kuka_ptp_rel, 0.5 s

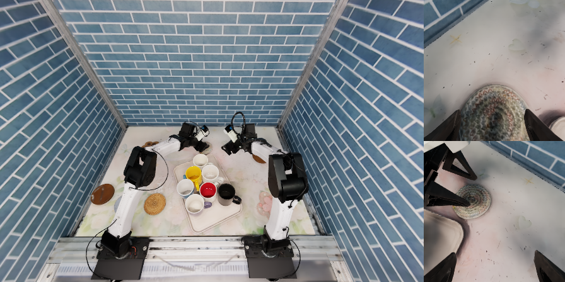R joints 8 114 78 -12 -28 -27, 494 -165 109, 52 54 -66, 71 -70 -1, 86. L joints -24 144 113 -14 20 18, 552 -20 51, 46 -59 -67, -79 -62 0, 73. Camera -56 -60 801, 64 -1 -77, -1 -100 1

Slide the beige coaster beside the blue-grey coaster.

R: GRIP(86.2)
L: PTP_REL {A1 -1.32, A2 14.75, A3 24.28, A4 -10.06, A5 -1.30, A6 -0.84}
L: GRIP(81.8)
